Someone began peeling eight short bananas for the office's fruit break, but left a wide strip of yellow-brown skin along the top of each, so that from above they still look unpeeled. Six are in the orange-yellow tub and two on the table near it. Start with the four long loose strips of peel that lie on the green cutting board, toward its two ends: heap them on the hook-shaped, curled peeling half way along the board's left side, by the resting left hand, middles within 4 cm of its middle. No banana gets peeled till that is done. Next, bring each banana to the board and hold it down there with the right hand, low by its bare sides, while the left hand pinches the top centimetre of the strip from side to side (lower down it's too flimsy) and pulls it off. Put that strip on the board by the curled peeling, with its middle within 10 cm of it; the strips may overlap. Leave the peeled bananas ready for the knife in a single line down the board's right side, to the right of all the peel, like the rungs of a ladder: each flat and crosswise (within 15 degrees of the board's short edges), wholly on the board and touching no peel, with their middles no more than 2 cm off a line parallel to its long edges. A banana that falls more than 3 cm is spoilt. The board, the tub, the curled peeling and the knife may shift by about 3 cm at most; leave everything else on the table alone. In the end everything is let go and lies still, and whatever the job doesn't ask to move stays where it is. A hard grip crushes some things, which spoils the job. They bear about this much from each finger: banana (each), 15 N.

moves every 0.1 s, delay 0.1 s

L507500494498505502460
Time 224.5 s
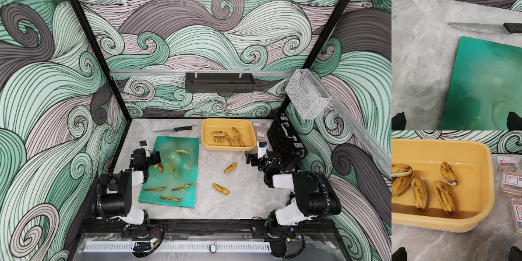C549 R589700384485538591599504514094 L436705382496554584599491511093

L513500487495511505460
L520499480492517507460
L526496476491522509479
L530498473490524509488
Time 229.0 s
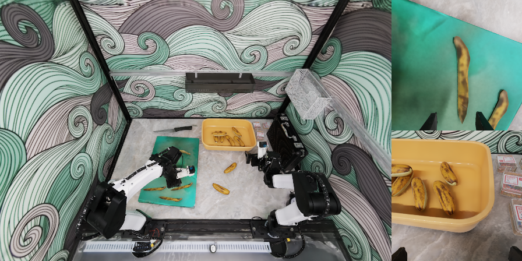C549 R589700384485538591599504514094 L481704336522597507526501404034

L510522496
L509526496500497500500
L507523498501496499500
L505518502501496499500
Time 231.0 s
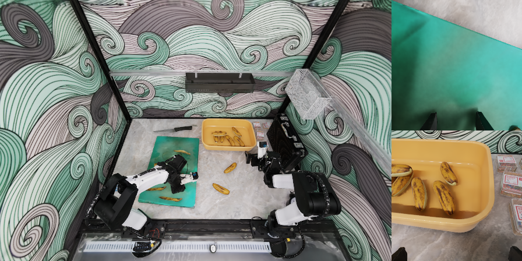C549 R589701384485538591599504514094 L485717334523597508527502404034

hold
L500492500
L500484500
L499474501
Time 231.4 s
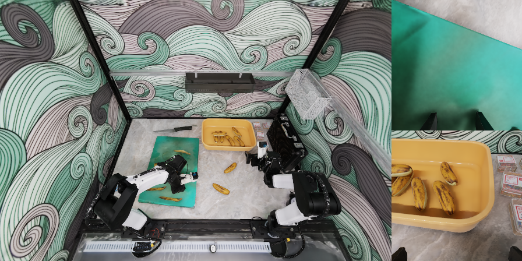C549 R589701384485538591599504514094 L485717334522597508528501404034

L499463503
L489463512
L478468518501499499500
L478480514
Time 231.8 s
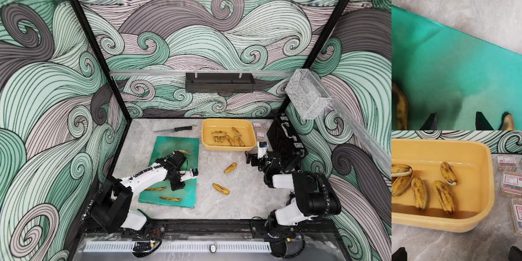C549 R589701384485538591599504514094 L483709338522597510530503405034

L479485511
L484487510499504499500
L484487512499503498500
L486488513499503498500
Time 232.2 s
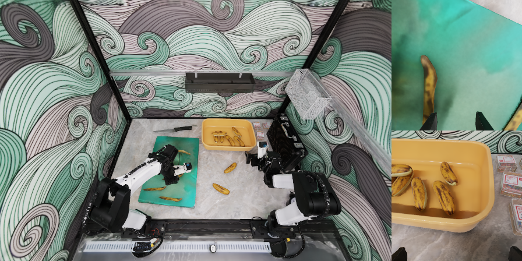C549 R589701384485538591599504514094 L475706343521597511533503406034

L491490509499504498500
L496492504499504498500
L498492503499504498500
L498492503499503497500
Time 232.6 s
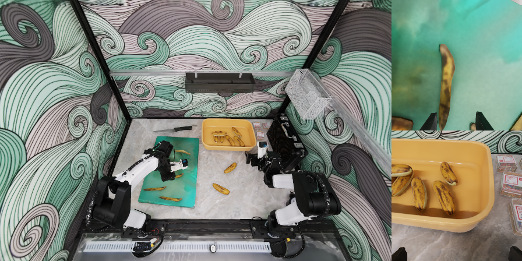C549 R589701384485538591599504514094 L472705345520597510533503406034

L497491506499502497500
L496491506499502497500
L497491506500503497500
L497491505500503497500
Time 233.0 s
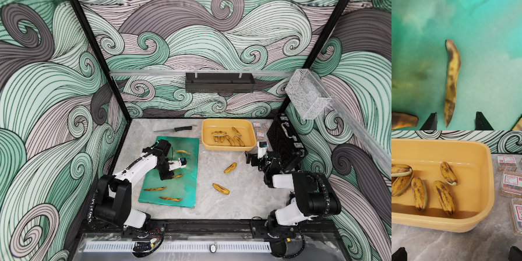C549 R589701384485538591599504514094 L469705348520597510533503406034

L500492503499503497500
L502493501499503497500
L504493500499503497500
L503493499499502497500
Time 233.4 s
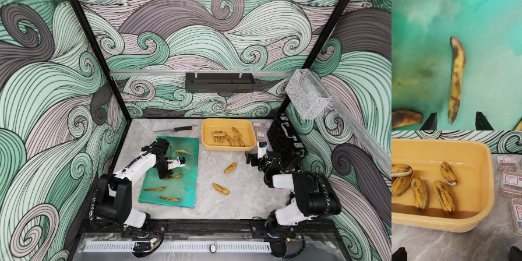C549 R589701384485538591599504514094 L468704348520597510533503406034

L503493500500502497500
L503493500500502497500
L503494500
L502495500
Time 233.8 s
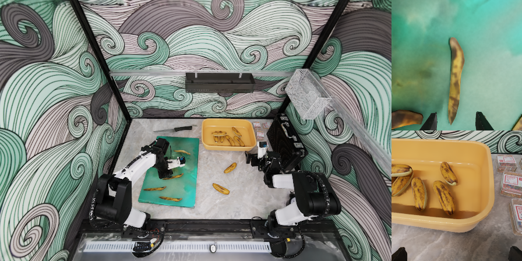C549 R589701384485538591599504514094 L469704348522597509532502405034

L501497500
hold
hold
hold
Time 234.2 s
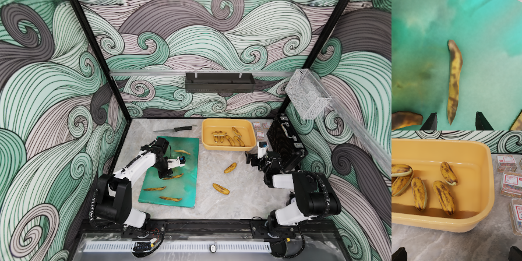C549 R589701384485538591599504514094 L469703348523597508531501405034

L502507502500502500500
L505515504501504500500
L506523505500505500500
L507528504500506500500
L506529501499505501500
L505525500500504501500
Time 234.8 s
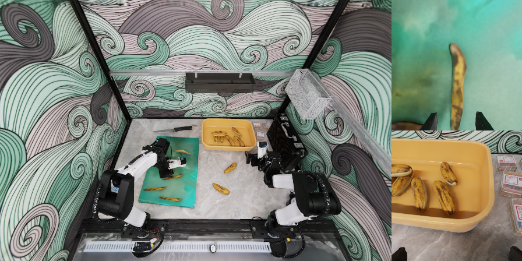C549 R589701384485538591599504514094 L470708350523597507527501404034

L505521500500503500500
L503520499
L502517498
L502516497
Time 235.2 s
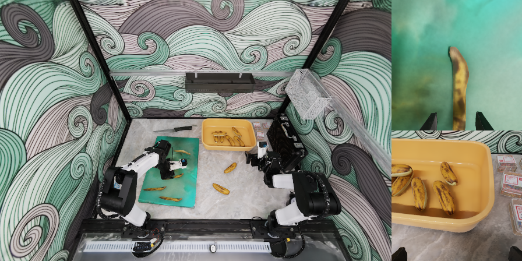C549 R589701384485538591599504514094 L471712350523597508526501403034

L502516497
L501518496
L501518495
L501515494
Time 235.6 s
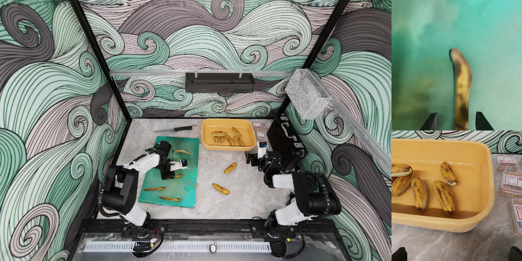C549 R589701384485538591599504514094 L471714351524597508525502403034

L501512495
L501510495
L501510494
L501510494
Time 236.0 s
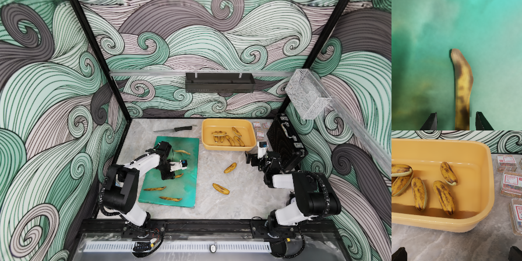C549 R589701384485538591599504514094 L471715351524597508525502403034

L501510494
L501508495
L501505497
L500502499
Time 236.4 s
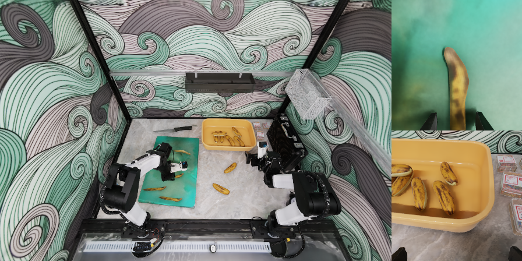C549 R589701384485538591599504514094 L471717349523597506525500403034

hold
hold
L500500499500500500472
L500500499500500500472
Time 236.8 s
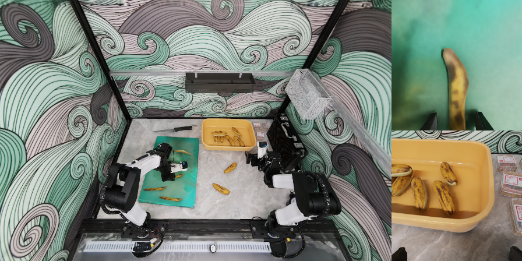C549 R589701384485538591599504514094 L471717350523597507525501403021

L500500500500500500486
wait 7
L500490500
L500480500
L491468508501497500500
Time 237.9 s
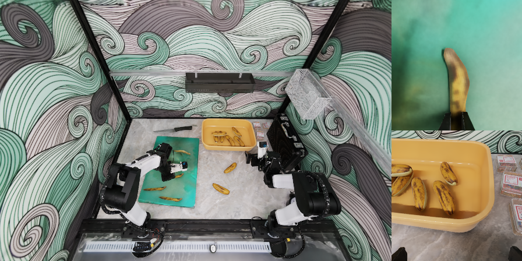C549 R589701384485538591599504514094 L471717349523597506525500403008

L483458516502494500500
L473464525502493500500
L465477526501493500500
L462489523499494501500
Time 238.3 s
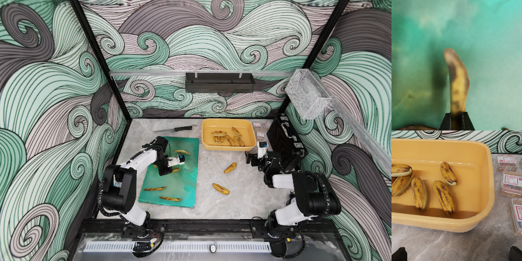C549 R589701384485538591599504514094 L465707357523597511532504405008

L473498514497497501500
L474499516498498500500
L474496519499498500500
L472495522500497500500
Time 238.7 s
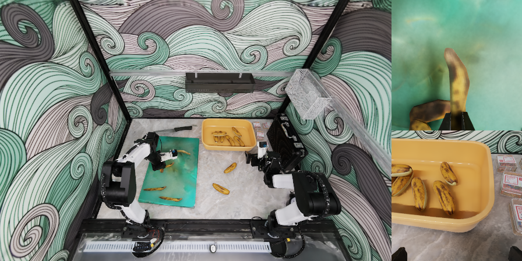C549 R589701384485538591599504514094 L456708362522597510536501407008

L474495520
L481500514500498500500
L486504510
L488506508
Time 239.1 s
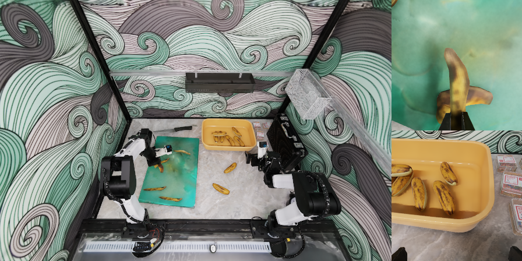C549 R589701384485538591599504514094 L449708367521597510539501408008

L489504509500499499500
L492502510
L494502510
L496504508
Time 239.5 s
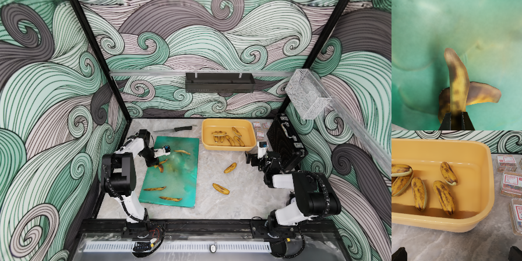C549 R589701384485538591599504514094 L447711368522597509539500408008

L497505507
L497506505
L497505503
L497504501
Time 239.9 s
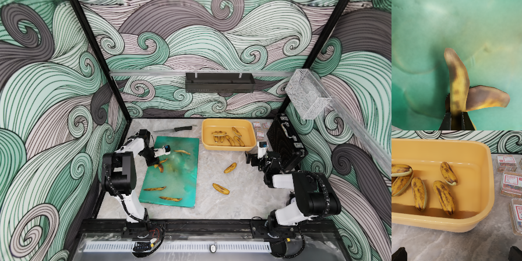C549 R589701384485538591599504514094 L447712370522597511539502408008

L497503500
L497503499
L497502499
L499501499
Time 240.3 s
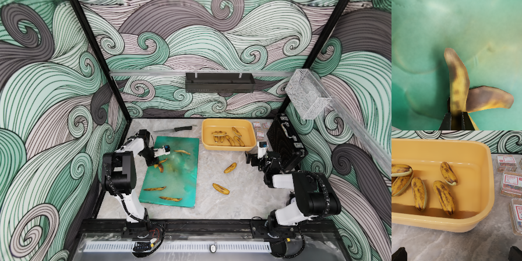C549 R589701384485538591599504514094 L446713370522597511540501408008

hold
L500500500500500500512
L500500500500500500512
L500500500500500500508
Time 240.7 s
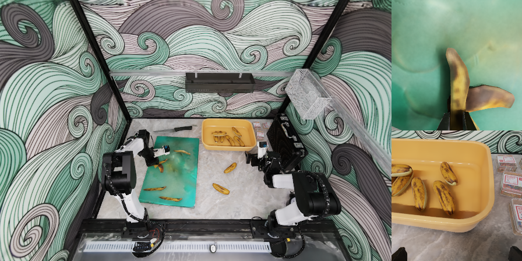C549 R589701384485538591599504514094 L446713370522597511540501408019

hold
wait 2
L500491500
L500482500
L500471497
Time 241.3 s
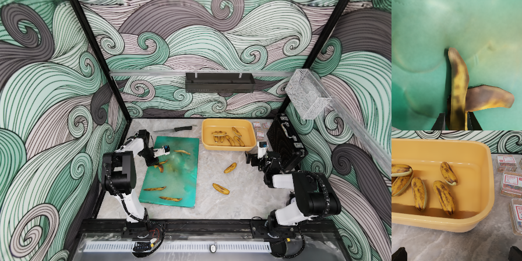C549 R589701384485538591599504514094 L446713369522597510540500408019

L499461496
L498465482502505501515
L497472467502509501515
L497481462501511500508
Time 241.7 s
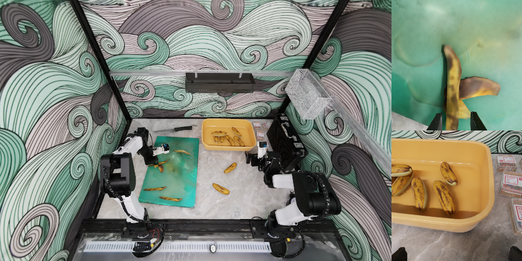C549 R589701384485538591599504514094 L446705367522597510537501407033

L497490455500512500500
L497494454500514500500
L498494453501514500500
L498492456502514500500
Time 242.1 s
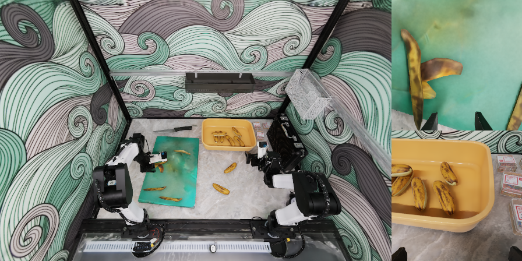C549 R589701384485538591599504514094 L444705352523597506526500403033

L498492461502513500500
L498493466501512500500
L499494471500510500500
L500495475500509500500
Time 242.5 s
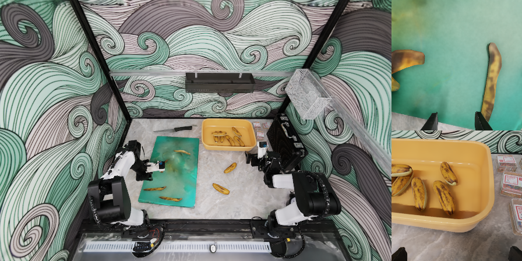C549 R589701384485538591599504514094 L443704342524597505515501401033

L501495482500506500500
L500495484500505500500
L500495486500504500500
L500496484500503500500
